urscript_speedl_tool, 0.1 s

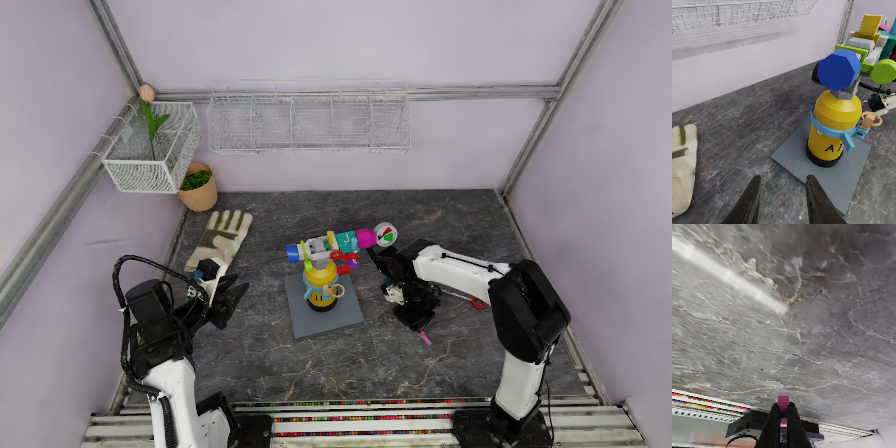R 211 816 330, 20 95 -25, 79 -1 61, 7. L -213 647 360, 56 29 77, 81 1 -59, 30. Camera 878, 0 77 63, 100 0 0

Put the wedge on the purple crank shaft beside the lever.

speedl(in_tool([-0.069, 0.002, -0.070, 0.07, 0.02, 0.28]), a=5) # right
rq_move(255) # right
speedl(in_tool([0.000, 0.000, 0.000, 0.00, 0.00, 0.00]), a=5) # left
rq_move(171) # left
